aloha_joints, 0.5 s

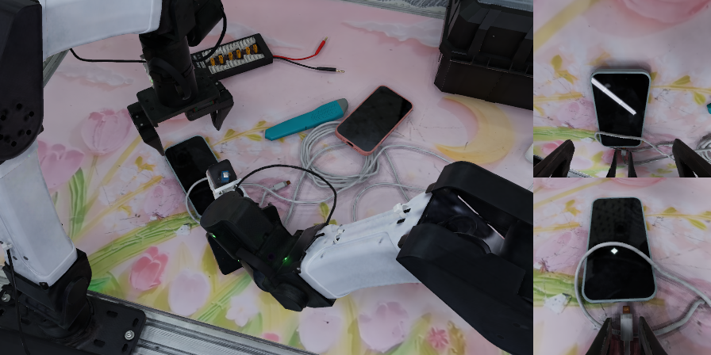R joints 73 118 57 17 24 19, 201 137 18, 56 51 -65, 68 -73 1, 22. L joints -13 100 72 -64 3 -57, 294 230 81, -7 -6 -100, 71 -71 -1, 88. Camera -126 -15 720, 50 15 -85, 26 -96 -1
[-0.219, 1.753, 1.254, -1.114, 0.048, -0.993, 1.00, 1.269, 2.067, 1.000, 0.300, 0.410, 0.333, 0.25]

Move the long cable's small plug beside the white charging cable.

[-0.219, 1.753, 1.254, -1.114, 0.048, -0.993, 1.00, 1.269, 2.064, 0.994, 0.297, 0.405, 0.337, 0.00]
